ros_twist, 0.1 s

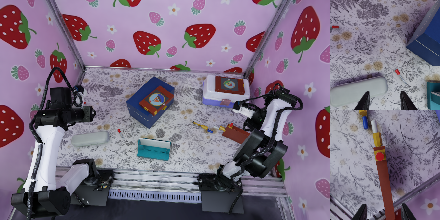R 230 -418 178, 17 13 -98, 80 -60 6, 42. L 227 305 233, 60 -11 -80, -1 -99 13, 37. Camera -194 -42 911, 56 1 -83, 4 -100 1

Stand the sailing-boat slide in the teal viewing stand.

right_twist: {linear: {x: -0.007, y: 0.091, z: 0.048}, angular: {x: -0.22, y: -0.29, z: -0.59}}
right_gripper: {position: 0.042}
left_twist: {linear: {x: 0.000, y: 0.000, z: 0.000}, angular: {x: 0.00, y: 0.00, z: 0.00}}
left_gripper: {position: 0.038}
